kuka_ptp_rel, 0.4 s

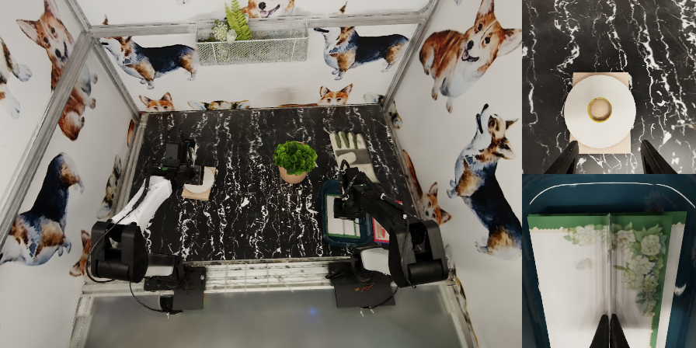R joints 6 70 32 -42 1 14, 201 -284 32, 16 -1 -99, -12 -99 -1, 2. L joints -10 77 51 -30 0 0, 339 249 131, 55 -9 -83, -17 -99 0, 55. Camera -191 1 983, 52 1 -86, -3 -100 -3

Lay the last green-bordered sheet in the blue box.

R: PTP_REL {A1 0.01, A2 -0.29, A3 -0.29, A4 0.21, A5 -0.09, A6 -0.33}
R: GRIP(0.0)
L: GRIP(56.2)
